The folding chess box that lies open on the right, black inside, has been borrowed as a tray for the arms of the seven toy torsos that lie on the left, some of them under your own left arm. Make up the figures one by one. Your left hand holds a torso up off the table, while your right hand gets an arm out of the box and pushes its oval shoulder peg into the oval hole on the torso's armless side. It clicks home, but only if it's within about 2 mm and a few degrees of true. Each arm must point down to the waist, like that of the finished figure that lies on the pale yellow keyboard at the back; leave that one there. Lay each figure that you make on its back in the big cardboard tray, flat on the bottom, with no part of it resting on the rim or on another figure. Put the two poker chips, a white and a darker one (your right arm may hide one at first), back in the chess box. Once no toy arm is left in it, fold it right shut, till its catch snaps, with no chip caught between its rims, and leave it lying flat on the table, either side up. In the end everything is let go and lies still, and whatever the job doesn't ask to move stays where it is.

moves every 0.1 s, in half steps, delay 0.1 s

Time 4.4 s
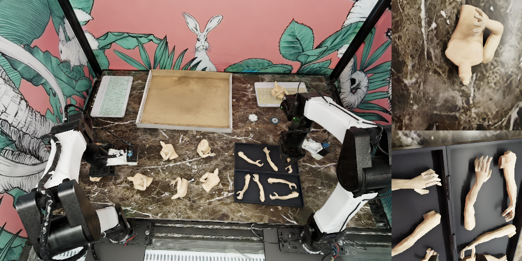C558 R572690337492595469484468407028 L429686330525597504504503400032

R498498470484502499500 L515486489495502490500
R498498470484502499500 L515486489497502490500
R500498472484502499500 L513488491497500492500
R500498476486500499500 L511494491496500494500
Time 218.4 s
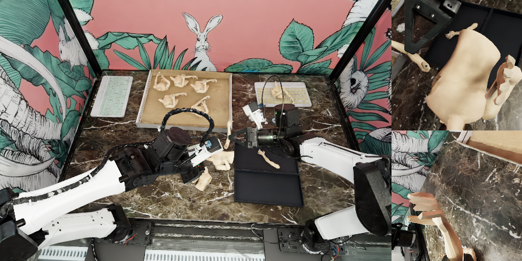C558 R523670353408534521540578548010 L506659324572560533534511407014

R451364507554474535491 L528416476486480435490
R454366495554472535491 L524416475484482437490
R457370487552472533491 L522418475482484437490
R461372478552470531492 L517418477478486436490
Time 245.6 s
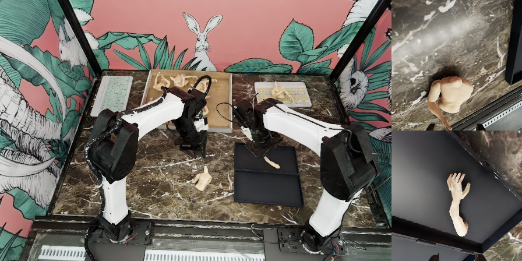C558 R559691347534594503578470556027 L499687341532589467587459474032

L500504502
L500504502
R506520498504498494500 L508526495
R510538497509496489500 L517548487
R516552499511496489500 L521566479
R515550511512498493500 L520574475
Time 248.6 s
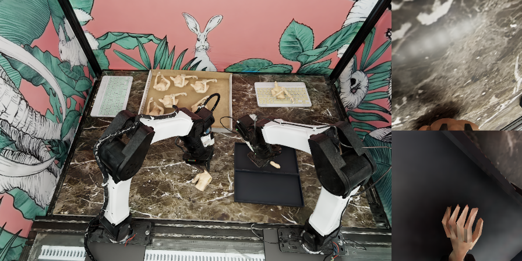C558 R565707348539591510574462555012 L505703336533589468587458473014

R498506496498500500490 L498500500500500502487
R498506496498500500490 L498500500500500502487
R498506496
R498506496
R498506496
R498506496
R498506496
R498506496
R498506496
R498506498
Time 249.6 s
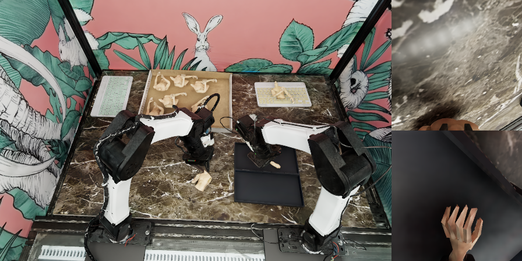C558 R565707348540591510574462555011 L505703335533589467587458474014

R498506496
R498506496
R498506496
R498506496
R496482498 L500476506504502498490
R494460500 L499452508
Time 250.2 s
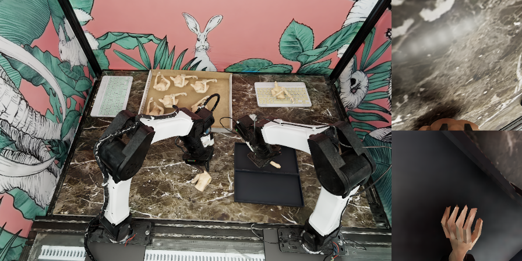C558 R565707348540591510574461555011 L504703335532589467587459474014

R470430492500488502490 L486430525514514497490
R447402489502474504490 L473412542524528494490
R425398481506460506490 L461412550531538492490
R419400477510454507490 L449416553534542494490
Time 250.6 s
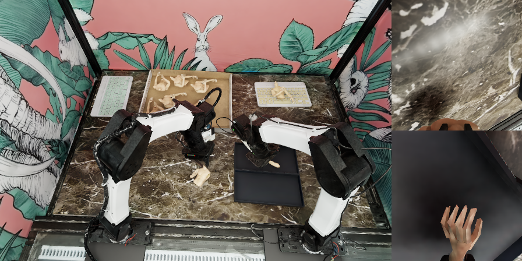C558 R561702346540591511569462561011 L503697339529591470586461466014

R443422482508466506490 L458438533526536496490
R447434481508464504490 L456444529526540498490
R441438478510460505490 L454442533528542498490
R453440485510468507490 L462446530524534496490
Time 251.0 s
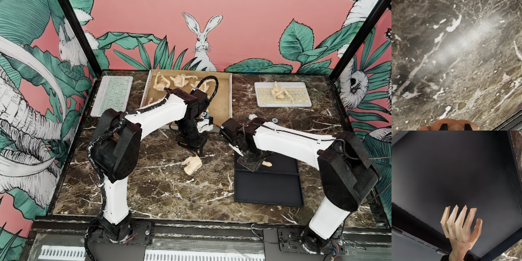C558 R551695342536591519556462574011 L497690346524594476578467447014

R443438478512464507490 L469440520526534496490
R441440474512462507490 L474438504526538498490
R432438466513454509490 L482446501522530495490
R422436459513448509490 L490454501516520493490
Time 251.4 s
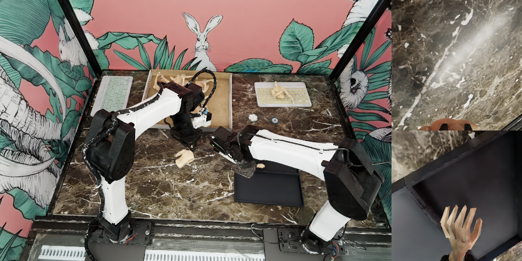C558 R542692336531591527540462583011 L492685349519596481570473434014

R429436457513448511490 L498466502512510493490
R431440456513448509490 L500472504508506495490
R433442454515448509490 L502472504508504493490
R433442454515450509490 L504472504508504493490
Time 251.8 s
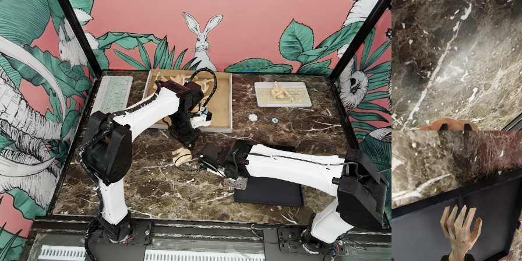C558 R530687328521591536516460590011 L490684349518597482566475429014

R433444454517450511490 L504476504508502493490
R435444454519450511490 L504480502506502494490
R431442456521450511490 L504490502
R431442458523452511490
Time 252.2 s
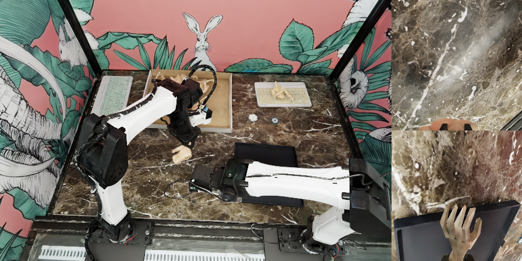C558 R521684318509589545491456589011 L490680349520597486564476427014

R426444469529454510490
R419442479534458508490
R406446498542464509490
R395452513546468507490
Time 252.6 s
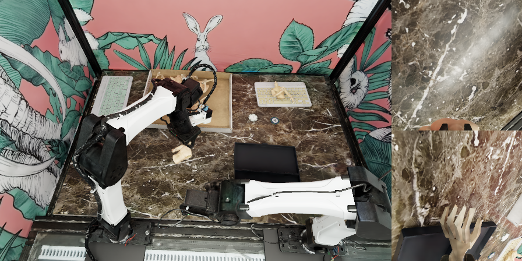C558 R511682311499584555468448579011 L491680349520597486564476427014

R417458521538480508490
R428470536529486510490
R433476544523492513490
R435484546521492513490
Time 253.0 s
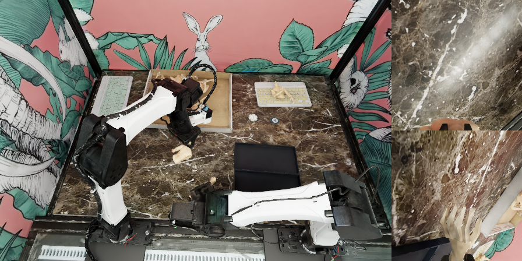C558 R501683312494575565457439566011 L491680349520597486564476427014

R437484542519494513490
R445472541515496515490 L504502494
R451462539511498517490 L507502490
R456456537509500517490 L507502486
